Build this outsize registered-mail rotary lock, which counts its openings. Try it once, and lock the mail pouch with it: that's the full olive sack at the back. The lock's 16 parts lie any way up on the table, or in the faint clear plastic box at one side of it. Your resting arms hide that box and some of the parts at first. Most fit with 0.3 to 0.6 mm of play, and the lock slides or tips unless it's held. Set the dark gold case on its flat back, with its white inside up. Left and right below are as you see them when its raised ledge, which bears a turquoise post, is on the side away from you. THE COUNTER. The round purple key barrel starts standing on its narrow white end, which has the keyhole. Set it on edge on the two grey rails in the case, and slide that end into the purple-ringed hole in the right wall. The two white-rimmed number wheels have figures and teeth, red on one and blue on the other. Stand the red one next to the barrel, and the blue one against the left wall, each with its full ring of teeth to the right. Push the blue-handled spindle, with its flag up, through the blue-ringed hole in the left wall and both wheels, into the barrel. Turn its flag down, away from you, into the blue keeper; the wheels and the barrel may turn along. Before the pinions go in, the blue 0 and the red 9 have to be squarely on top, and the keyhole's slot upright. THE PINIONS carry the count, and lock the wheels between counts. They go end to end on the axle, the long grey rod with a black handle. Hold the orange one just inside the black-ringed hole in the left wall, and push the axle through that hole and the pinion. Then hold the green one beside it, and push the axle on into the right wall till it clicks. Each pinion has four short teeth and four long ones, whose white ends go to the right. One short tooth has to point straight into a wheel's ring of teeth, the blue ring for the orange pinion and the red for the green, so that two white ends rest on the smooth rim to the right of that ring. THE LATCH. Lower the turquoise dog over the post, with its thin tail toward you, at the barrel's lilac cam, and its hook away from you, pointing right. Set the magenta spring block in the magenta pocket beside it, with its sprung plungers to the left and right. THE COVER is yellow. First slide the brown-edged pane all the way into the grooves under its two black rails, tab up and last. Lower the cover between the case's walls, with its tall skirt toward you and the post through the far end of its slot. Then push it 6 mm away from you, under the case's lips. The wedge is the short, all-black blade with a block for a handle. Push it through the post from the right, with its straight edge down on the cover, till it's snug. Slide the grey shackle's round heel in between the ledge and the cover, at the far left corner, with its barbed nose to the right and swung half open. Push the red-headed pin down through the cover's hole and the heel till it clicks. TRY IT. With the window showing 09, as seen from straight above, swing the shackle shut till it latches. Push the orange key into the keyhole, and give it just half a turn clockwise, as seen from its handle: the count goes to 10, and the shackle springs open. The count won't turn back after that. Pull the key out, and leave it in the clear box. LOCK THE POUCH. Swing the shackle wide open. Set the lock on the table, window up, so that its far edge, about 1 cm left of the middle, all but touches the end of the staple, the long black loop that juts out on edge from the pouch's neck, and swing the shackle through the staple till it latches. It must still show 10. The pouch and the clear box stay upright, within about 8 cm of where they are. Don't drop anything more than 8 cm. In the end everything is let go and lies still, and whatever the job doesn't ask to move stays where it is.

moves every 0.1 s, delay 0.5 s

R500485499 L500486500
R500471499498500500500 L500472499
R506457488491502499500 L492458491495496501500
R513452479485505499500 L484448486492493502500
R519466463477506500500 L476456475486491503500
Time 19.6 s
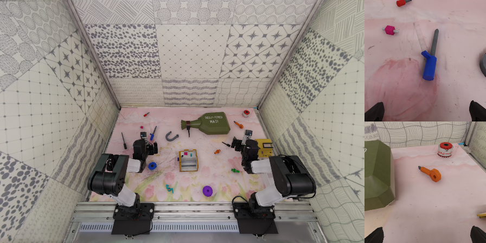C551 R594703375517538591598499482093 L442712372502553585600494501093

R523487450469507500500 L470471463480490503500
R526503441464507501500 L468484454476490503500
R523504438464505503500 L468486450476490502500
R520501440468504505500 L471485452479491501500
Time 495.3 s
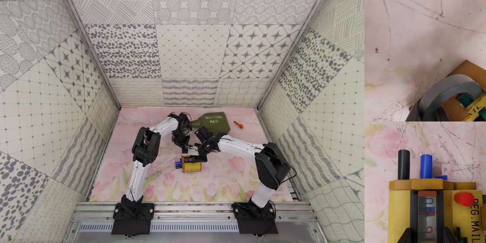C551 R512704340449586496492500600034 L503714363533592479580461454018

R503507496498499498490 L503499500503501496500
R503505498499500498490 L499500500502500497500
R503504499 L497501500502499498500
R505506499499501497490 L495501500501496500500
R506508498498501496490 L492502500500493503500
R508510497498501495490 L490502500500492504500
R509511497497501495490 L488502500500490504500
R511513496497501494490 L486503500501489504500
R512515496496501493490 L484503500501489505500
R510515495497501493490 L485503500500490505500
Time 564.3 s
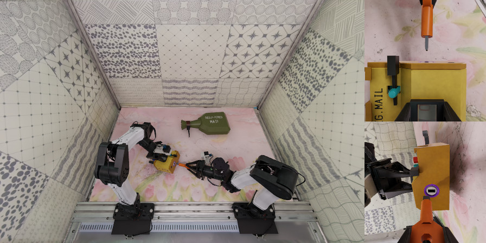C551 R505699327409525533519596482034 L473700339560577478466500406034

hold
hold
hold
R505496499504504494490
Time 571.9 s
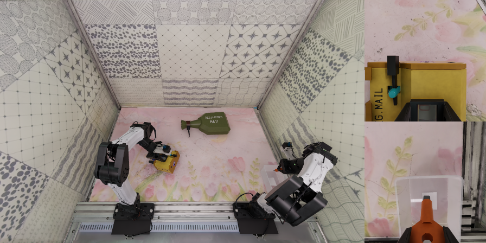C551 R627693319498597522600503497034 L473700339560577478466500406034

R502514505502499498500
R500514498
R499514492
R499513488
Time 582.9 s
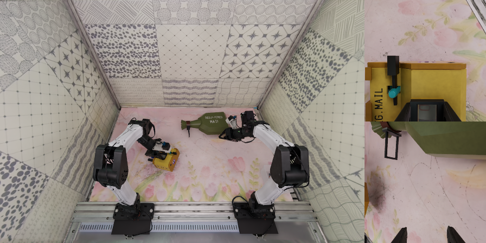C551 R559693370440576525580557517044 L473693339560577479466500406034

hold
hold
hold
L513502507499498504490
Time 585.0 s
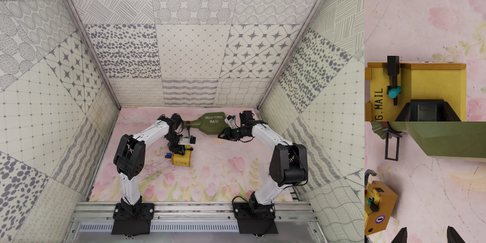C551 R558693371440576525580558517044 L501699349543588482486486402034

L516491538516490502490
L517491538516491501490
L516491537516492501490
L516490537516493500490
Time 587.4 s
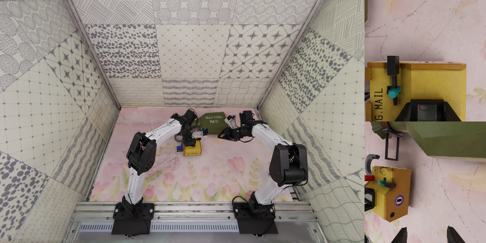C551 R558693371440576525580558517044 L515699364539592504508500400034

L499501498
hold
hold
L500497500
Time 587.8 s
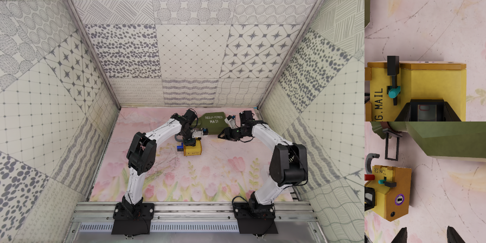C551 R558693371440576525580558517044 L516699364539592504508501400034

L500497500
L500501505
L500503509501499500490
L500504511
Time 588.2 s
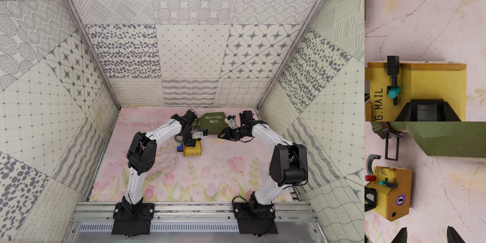C551 R558693371440576525580558517044 L515700364538592503508500400034

L501506513501498499490
L501508514
L502509514
L501507513
L501505512
L501504511
L501503511
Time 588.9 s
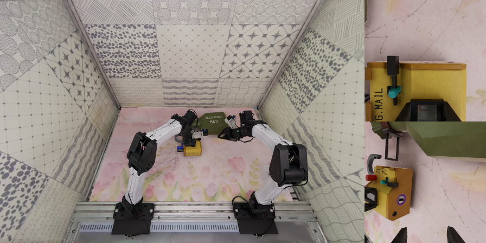C551 R558693371440576525580558517044 L516701364539592504508501400034

L501503512
L500505511
L500505511
L500504510
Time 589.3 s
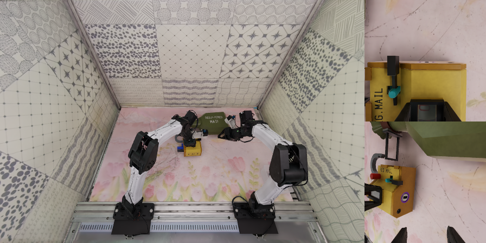C551 R558693371440576525580558517044 L516703365538592504509500400034

L500503509
L500503509
L500503509
L500502508
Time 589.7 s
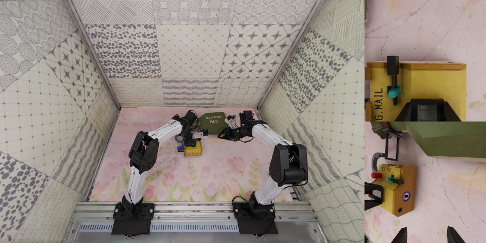C551 R558693371440576525580558517044 L516704366539592504509501400034

L500501508
L500500506
L500500504
hold
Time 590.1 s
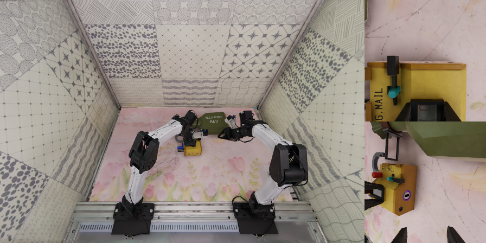C551 R558693371440576525580558517044 L516704366539592504509501400034

hold
hold
hold
L500500500500500500514
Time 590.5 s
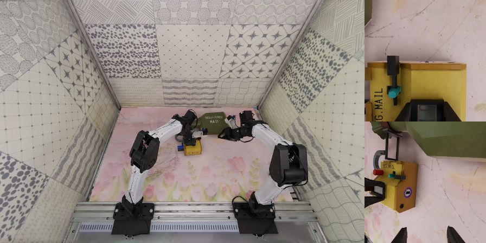C551 R558693371440576525580558517044 L516704368539592505510501401034

L500500501500500500514
L500500500500500500513
L493511492496499504500
L485523481491499507500
L485524480490499508500
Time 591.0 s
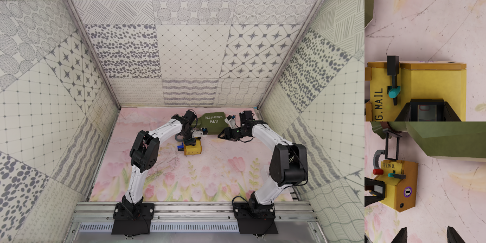C551 R558693371440576525580558517044 L516704369539592505510501401034

L486520482491499507500
L491511489494499505500
L493508493496499504500
L494507494497499503500
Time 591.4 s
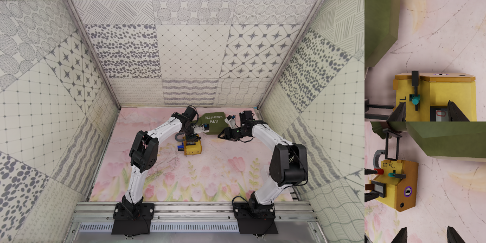C551 R558693371440576525580558517044 L520699373545588512509509401046

L495507495497499503500
L496505497498499503500
L500500502
L503498505
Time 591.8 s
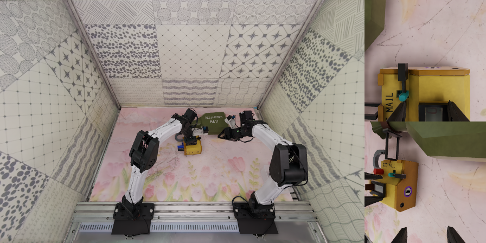C551 R558693371440576525580558517044 L518702371543590508509505401046

L504497505
L504498505
L504497505
L504497505
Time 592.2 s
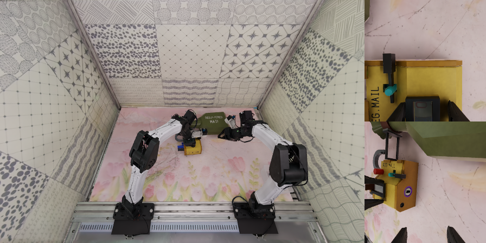C551 R558693371440576525580558517044 L515704368539592504509500400046

L504497504
L503498503
L502500501
hold
hold
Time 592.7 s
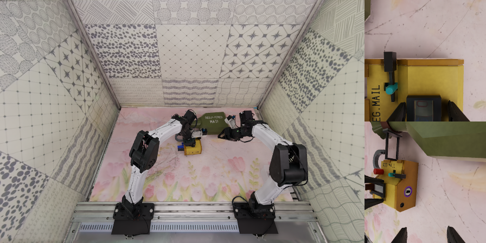C551 R558693371440576525580558517044 L515704368539592505510501400046

hold
R494501500503494499509 L497497499
R487501500507487498509 L494492499500500501500
R482502500510481497506 L490481497499498501500
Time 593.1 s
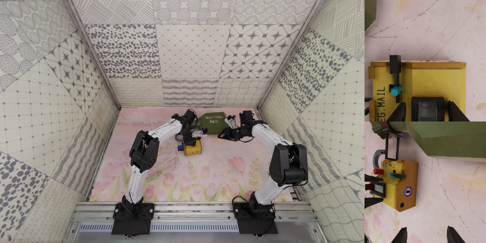C551 R558693371440576525580558517043 L516704369539592506510502401046

R479503500511478497500 L485469496499497501500
R479506500511477497500 L484471495498489501500
R479506499511477498500 L486474495498482501500
R479506499511477499500 L487481495498476500500
R478505499512477499500 L486491495497474500500
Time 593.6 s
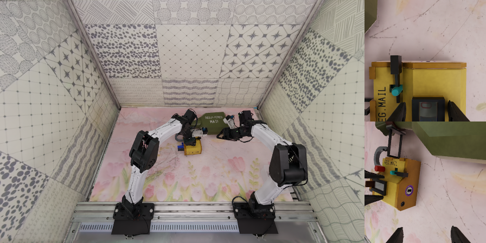C551 R555693371439576523579555528052 L516703369539592506510502401046

R478505499512476499500 L484499497496472499500
R477505499512476500500 L486500500497471498500
R477505499512476500500 L487499502498471497500
R478505498512476501500 L487496504500470496500
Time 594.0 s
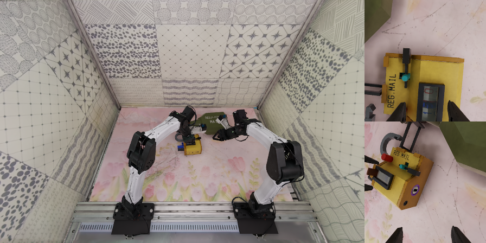C551 R548694371437576518572547551052 L513695370538592511523502403046

R478505497512476501500 L486496505501470495500
R478505497511476501500 L486496505501470495500
R477506497511476501500 L485497506501470494500
R477506496511476502500 L486498506501470493500
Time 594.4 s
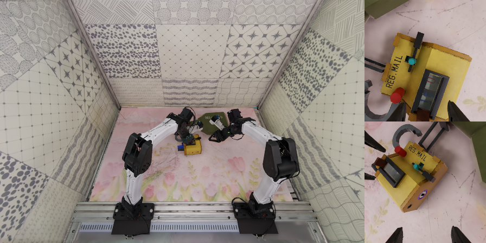C551 R542695371435575513558537573052 L509697369534593516548498413046

R477507495511476502500 L485499506502471493500
R478507495511477503500 L486499506502471492500
R477506495511477503500 L486498507503471492500
R478506495511477503500 L485498507503471491500
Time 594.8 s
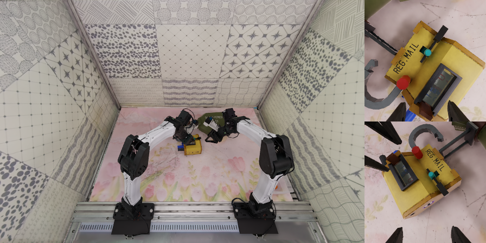C551 R535695371433574508539526589052 L505698370531592525571495429046

R477506496511477503500 L484498507503471490500
R478507495511476503500 L484498507503471490500
R485507495506483503500 L484499508504471489500
R492506494502490502500 L484499508504471489500
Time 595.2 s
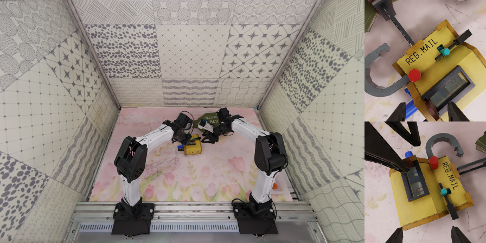C551 R528696371432573502517513598052 L502700370529590532586490451046

R498505494498495502500 L482501508504471489500
R499504495497498502500 L480502509504470490500
R498504496496499502500 L478504509504469491500
R499505496496499501500 L475505509504469491500
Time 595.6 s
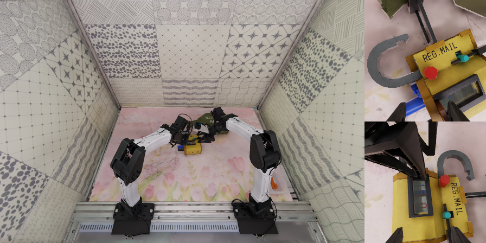C551 R521697371430572497494498600052 L499701371527587540595482475046

R499505497496500501500 L474507508504469492500
R500504498497500501500 L472508507504468492500
L471510508504468493500
L470511507504469494500
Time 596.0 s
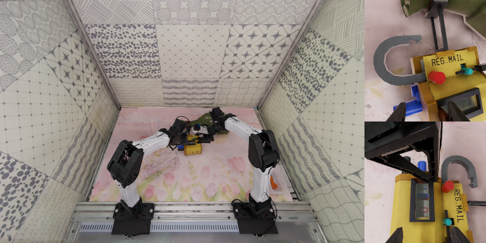C551 R521697371430571496491496600052 L499702372529583547595468497046

L480504505504477494500
L486501506505480492500
L489500505505480490500
L490503502504482491500
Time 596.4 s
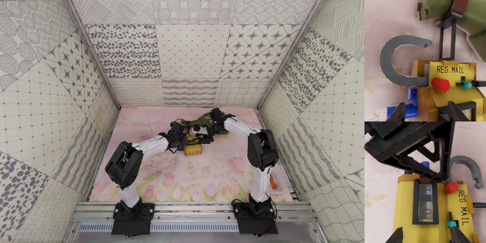C551 R520698370429570493490499599052 L495704373525580555588458521047

L491502501504487494500
L493499502503492497500
L493499501503495499500
L493499499502496501500
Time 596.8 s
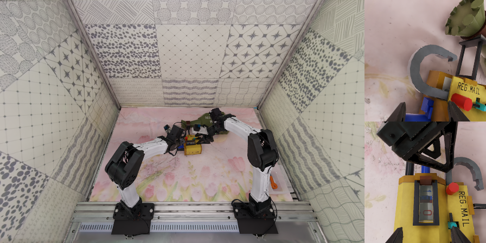C551 R520698370429570493490499599052 L492707374519577561579451538047

L493500499502497501500
L493501498502498502500
L494500498
L496498499
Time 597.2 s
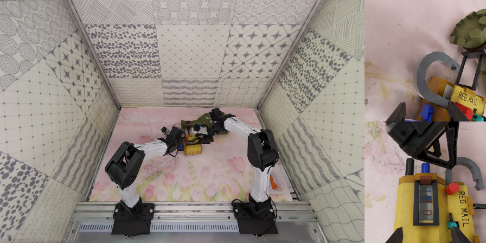C551 R520698370429570493490499599052 L491707375518575564572446544047

L498496501
L500497501
hold
hold
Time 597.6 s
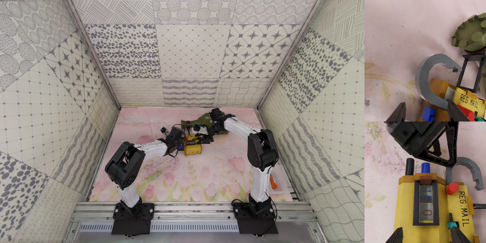C551 R520698370429570493490499599052 L489708374515575564571446545047

hold
R495506499 L500506504
R491510498 L501510507
R489513498 L502513510499500500500
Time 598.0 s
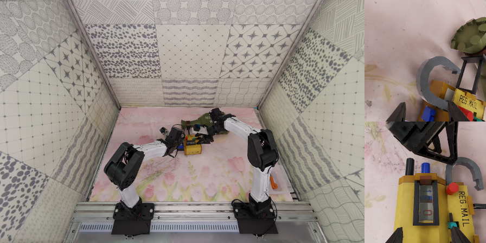C551 R520698370429570493490499599052 L489707375515574566571445545047

R488514498 L503517510
R492511500 L502516508
R494509501 L503513509
R495508502 L504510510
R493509501 L505511511
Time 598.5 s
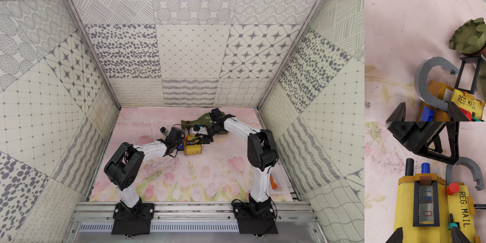C551 R519699369429570493490500600052 L490707376516573567571444544047

R493509500 L505510511
R494510500 L506508511
R495509501 L506507511
R497508501 L506507509
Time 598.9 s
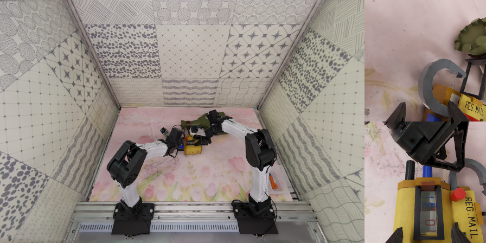C551 R517701369429570492490501600052 L489710377515574566571446545047

R498507501 L505507507
R499506501 L505506506
R500505501 L505506506
R500506501 L505506505
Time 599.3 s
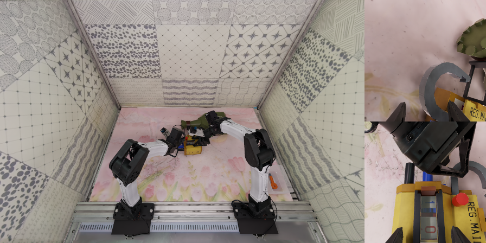C551 R515703368428569492490501599052 L489712378514574566571446545047

R500506500 L505506505
R500505500 L504505504
R500503500 L503503502
hold
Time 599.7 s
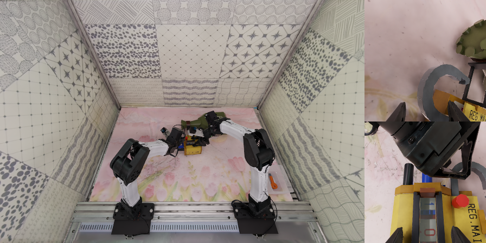C551 R514703369428569492490501599052 L489712379514573567571446545047

hold
hold
hold
hold
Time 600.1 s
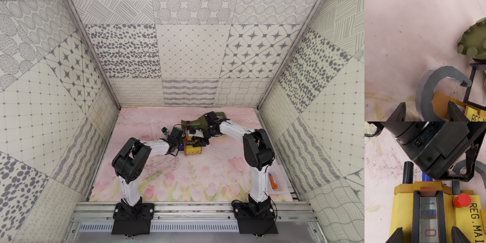C551 R514704368429570493490500600052 L490714380515574566571446545047

R500500500499500500460
R500500500499500500460
R500500500499500500468
R500500500499500500468
R500500500499500500468
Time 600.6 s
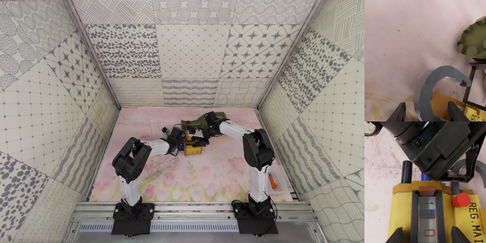C551 R514704369429570493490500600052 L491714380516574565571446545047

hold
hold
hold
hold
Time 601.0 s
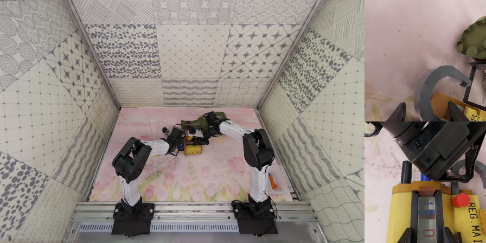C551 R514704369429570493490500600034 L491714380516574565571446545047

R501502500499500499490 L501499509
R502504499 L503500517
R503506499499501498490 L506500521500505501500
R504508498498501497490 L507501518499511501500
R505510497498501496490 L508503511498518502500
R506512497497501496490 L510503507498524502500
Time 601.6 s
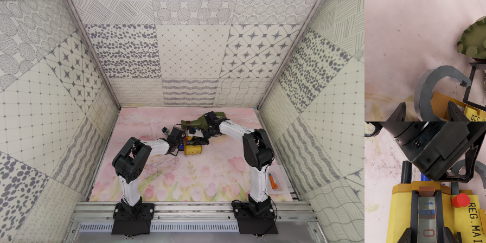C551 R514704369429570493490500600034 L491714380516574565571446545047

R506514496497501495490 L511504503498528502500
R507516496497502494490 L513504501498530502500
R507516496496502494490 L512504498498523501500
R508517495496502494490 L513503496498522501500
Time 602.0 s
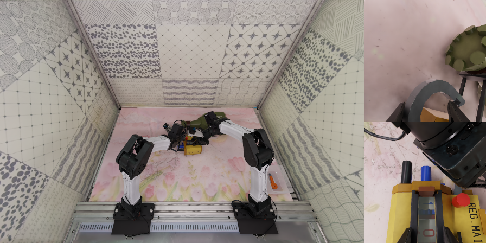C551 R514704369429571493490500599034 L493713388520573566573445539047

R509519495496502493490 L513504495498522501500
R509520495496502493490 L512503496498521501500
R509520495496502493490 L511503496498521500500
R509520495496502493490 L511503495497522500500
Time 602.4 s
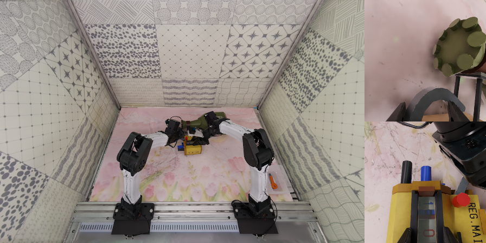C551 R514704369429571493490500599034 L494713392533573560581446521047

R509520495496502493490 L511504494497521500500
R509520495496502493490 L508504493497516500500
R509519495496502493490 L505505490497510500500
R509519495496502493490 L503504490497506500500
